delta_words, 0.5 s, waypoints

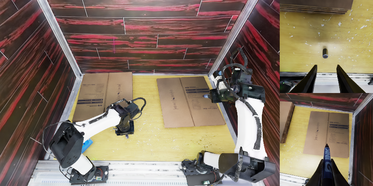R 368 577 424, -9 82 56, 99 0 15, 18. L -83 794 308, 4 100 0, 100 -4 8, 48. Camera 874, 0 79 61, 100 1 0

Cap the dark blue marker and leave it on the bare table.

R right 0 tipaway 0 close 18 L right 3 down 38 away 7 tipaway 1 cw 1 tipleft 1 close 1
